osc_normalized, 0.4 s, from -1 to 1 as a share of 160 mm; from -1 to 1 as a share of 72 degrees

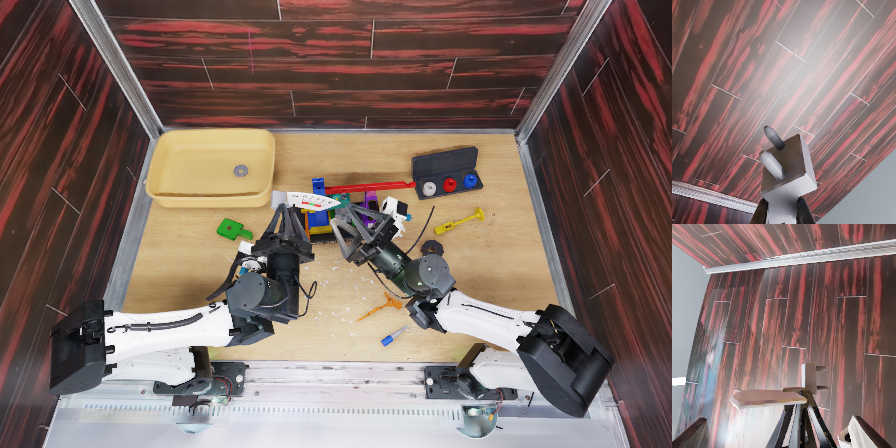R 245 -17 326, 56 74 37, 11 38 -92, 77. L 244 91 346, 99 3 12, -12 56 82, 16. Camera -137 -15 981, 49 2 -87, 2 -100 -1

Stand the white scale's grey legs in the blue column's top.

[-0.041, 0.073, 0.004, 0.016, -0.012, 0.041, -0.64, 0.001, 0.003, 0.001, 0.000, 0.000, 0.000, 1.00]
